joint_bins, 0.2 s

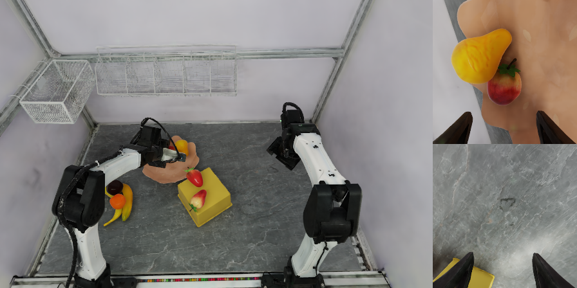R joints 0 101 90 -60 0 43, 399 -307 165, 31 0 -95, -65 -73 -21, 66. L joints -18 114 80 -16 -2 88, 497 155 92, 62 -16 -77, -74 20 -64, 71. Camera -116 -58 892, 63 -1 -77, -2 -100 -1

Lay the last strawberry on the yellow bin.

128 128 128 128 128 128 174 129 130 129 129 130 130 190
